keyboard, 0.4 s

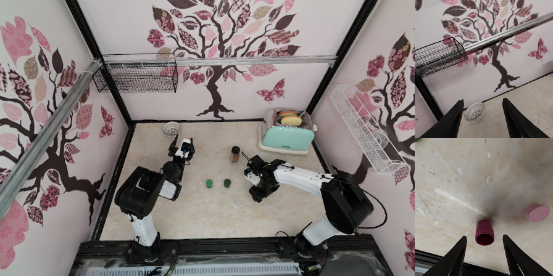R 237 848 345, 0 100 0, 83 0 56, 61. L -117 660 541, 15 -25 96, 93 37 -5, 61. Camera 890, -1 77 64, 100 1 0

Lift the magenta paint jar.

R> f1 w1
